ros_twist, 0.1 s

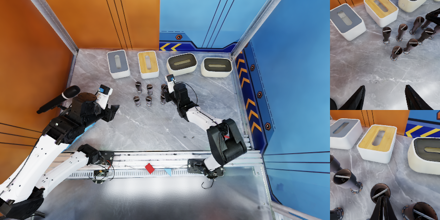R 421 -50 113, 73 46 -50, 53 -85 -2, 4. L 242 206 215, 66 -24 -71, -34 -94 1, 60. Camera 15 -35 849, 34 -2 -94, 9 -99 5

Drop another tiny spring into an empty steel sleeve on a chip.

right_twist: {linear: {x: 0.004, y: -0.001, z: 0.001}, angular: {x: 0.00, y: 0.00, z: 0.00}}
right_gripper: {position: 0.000}
left_twist: {linear: {x: 0.000, y: 0.000, z: 0.000}, angular: {x: 0.00, y: 0.00, z: 0.00}}
left_gripper: {position: 0.060}
